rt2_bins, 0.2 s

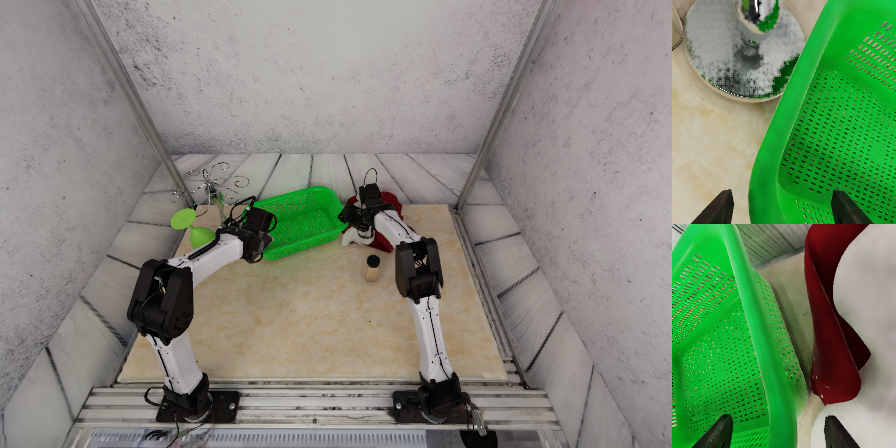R 589 -93 96, 53 47 -70, -2 -82 -57, 59. L 456 223 113, 57 24 -78, 69 -65 31, 58. Camera -139 -59 888, 67 1 -75, 0 -100 -1

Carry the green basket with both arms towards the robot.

0 129 130 124 128 128 128 102 129 128 124 128 128 128 99
